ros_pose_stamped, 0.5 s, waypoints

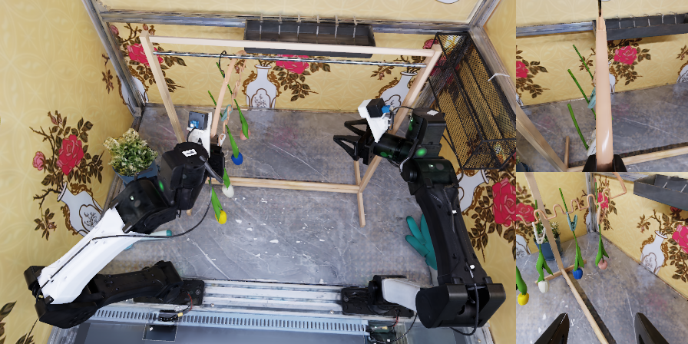R 328 -154 383, 55 79 -26, 82 -57 -1, 53. L 255 161 425, 95 -16 -28, -17 -99 -1, 11. Camera -175 40 981, 53 2 -85, 5 -100 1
right_pose: {position: {x: 0.3282, y: -0.1544, z: 0.3825}, orientation: {x: -0.706, y: -0.364, z: -0.538, w: 0.283}}
right_gripper: {position: 0.0531}
left_pose: {position: {x: 0.2548, y: 0.1612, z: 0.4251}, orientation: {x: 0.796, y: -0.072, z: 0.599, w: 0.047}}
left_gripper: {position: 0.0113}

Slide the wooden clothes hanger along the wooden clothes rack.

right_pose: {position: {x: 0.3282, y: -0.1544, z: 0.3825}, orientation: {x: -0.706, y: -0.364, z: -0.537, w: 0.283}}
right_gripper: {position: 0.0540}
left_pose: {position: {x: 0.2542, y: 0.1628, z: 0.4257}, orientation: {x: 0.792, y: -0.068, z: 0.604, w: 0.052}}
left_gripper: {position: 0.0454}
